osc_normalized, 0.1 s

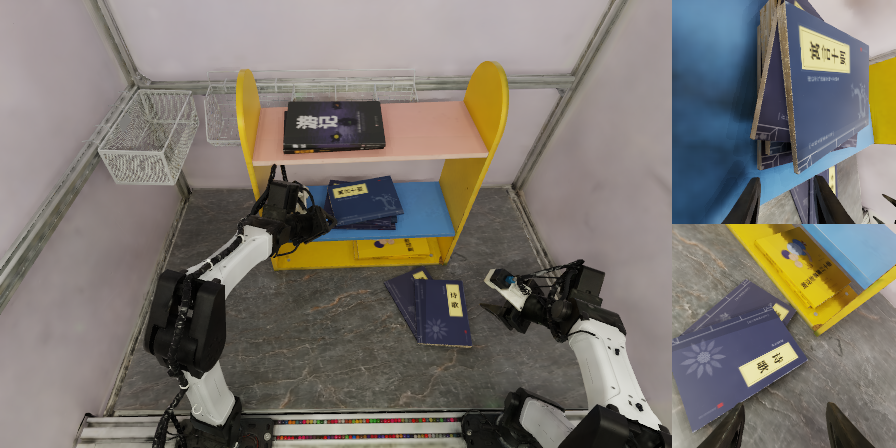R 253 -295 141, 62 48 -62, 75 -59 29, 58. L 441 87 180, 53 -60 -60, -6 -73 68, 37. Camera -134 71 872, 64 -1 -77, -2 -100 0

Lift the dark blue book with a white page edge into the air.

[-0.023, 0.000, -0.049, 0.140, 0.118, -0.079, -0.25, -0.064, -0.116, -0.057, 0.161, -0.170, -0.210, 0.18]
